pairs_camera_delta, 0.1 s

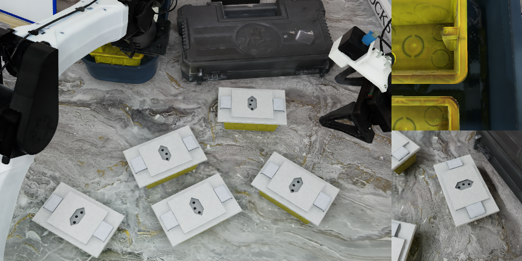R 219 -49 723, -70 8 71, 42 -76 50, 85. L -102 -179 935, -2 0 100, 98 19 2, 16. Camera 746, 1 -54 -84

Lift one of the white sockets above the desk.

R: position x=+0 y=+0 z=+0 grip=+1 | L: position x=+2 y=-14 z=-27 rotation rx=+1.3 ry=-0.2 rz=-0.1 grip=+1
